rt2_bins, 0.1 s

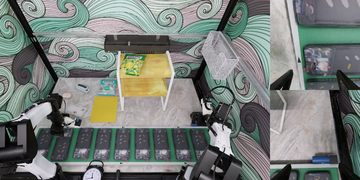R 314 -433 142, 69 1 -72, 0 -100 -1, 90. L 264 344 71, -3 2 -100, -100 -2 3, 77. Camera -130 -60 887, 65 -1 -76, 0 -100 1

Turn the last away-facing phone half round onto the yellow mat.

0 128 128 128 128 128 128 8 128 128 128 128 128 128 38
